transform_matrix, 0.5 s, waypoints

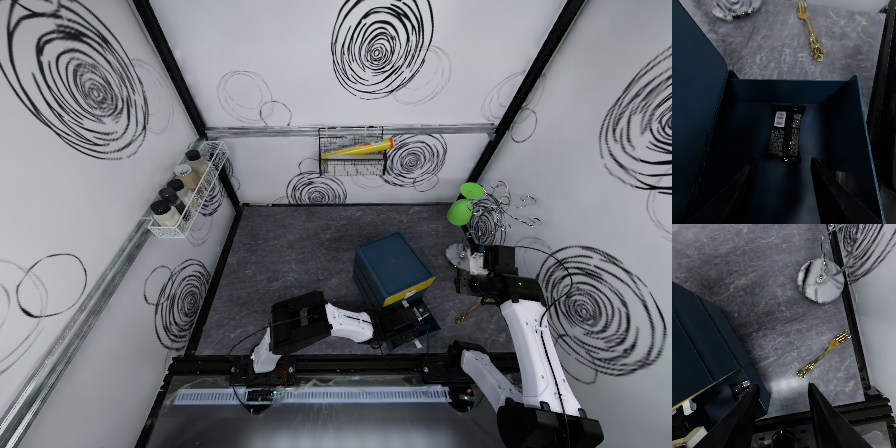R 206 -341 201, 48 -8 -87, -18 -98 0, 51. L 134 -178 48, 33 -63 -70, -91 -41 -6, 56. Camera -129 73 893, 65 -1 -76, -1 -100 0
right matrix: 0.860 -0.175 0.479 0.206 -0.154 -0.985 -0.084 -0.341 0.487 -0.001 -0.874 0.201; gripper: 0.051
left matrix: 0.252 -0.909 0.331 0.134 -0.661 -0.412 -0.628 -0.178 0.707 -0.061 -0.705 0.048; gripper: 0.056

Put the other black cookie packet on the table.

right matrix: 0.859 -0.175 0.480 0.207 -0.154 -0.985 -0.085 -0.341 0.488 -0.001 -0.873 0.201; gripper: 0.052
left matrix: 0.248 -0.913 0.325 0.147 -0.660 -0.405 -0.633 -0.207 0.709 -0.058 -0.703 0.017; gripper: 0.058
